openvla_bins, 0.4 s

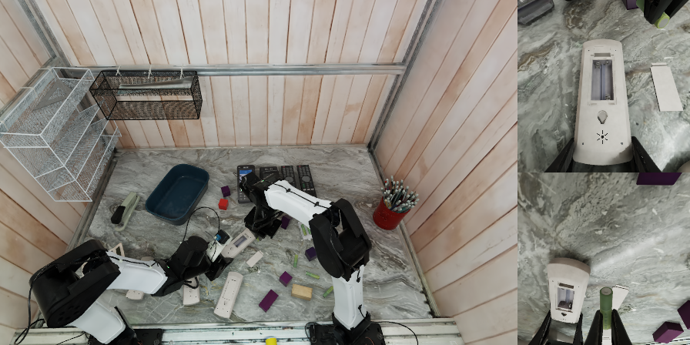R 3 207 904, -13 70 71, 85 45 -29, 9. L -111 271 915, 57 0 82, 68 56 -47, 48. Camera 891, -1 -64 -77

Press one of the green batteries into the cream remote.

99 128 128 123 138 149 8 128 128 128 128 128 128 113
